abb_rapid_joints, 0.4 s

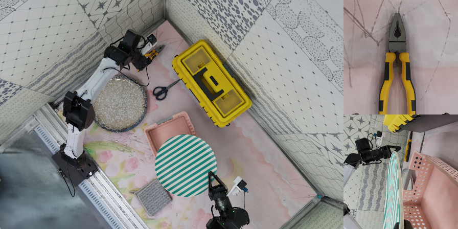R joints 4 105 55 28 -64 56, 419 -115 172, 33 93 -17, 17 -23 -96, 3. L joints 19 134 116 -47 9 19, 535 464 75, 44 -2 -90, -4 -100 1, 66. Camera 402 111 1210, 5 6 -100, 76 -65 0
T_ROB_R: MoveAbsJ [3.9,105.2,55.3,28.0,-63.9,55.7], vmax, fine, tool0;
T_ROB_R: g_MoveTo 3.3;
T_ROB_L: MoveAbsJ [18.6,133.9,115.9,-46.6,9.3,19.4], vmax, fine, tool0;
T_ROB_L: g_MoveTo 65.8;

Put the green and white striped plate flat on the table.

T_ROB_R: MoveAbsJ [-9.2,85.5,37.7,25.4,-58.7,63.4], vmax, fine, tool0;
T_ROB_R: g_MoveTo 0.0;
T_ROB_L: MoveAbsJ [18.6,133.7,115.7,-45.7,9.4,19.4], vmax, fine, tool0;
T_ROB_L: g_MoveTo 67.2;
